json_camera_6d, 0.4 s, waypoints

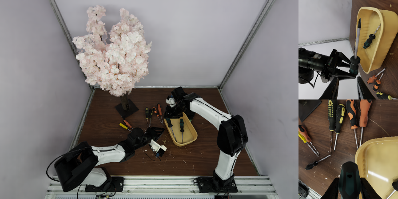R 121 113 881, -42 48 77, 90 9 43, 33. L 71 185 780, 83 -26 49, -22 66 72, 31. Camera 881, 0 -64 -77
{"right": {"position": [0.121, 0.113, 0.881], "rotation": [-0.141, -0.871, 0.471, 0.898, 0.088, 0.432], "gripper": 0.033}, "left": {"position": [0.071, 0.185, 0.780], "rotation": [0.508, 0.708, -0.490, -0.223, 0.658, 0.720], "gripper": 0.031}}

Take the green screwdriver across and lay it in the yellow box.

{"right": {"position": [0.176, 0.107, 0.916], "rotation": [-0.072, -0.883, 0.465, 0.996, -0.039, 0.080], "gripper": 0.020}, "left": {"position": [0.010, 0.197, 0.809], "rotation": [0.539, 0.701, -0.468, -0.360, 0.694, 0.624], "gripper": 0.023}}
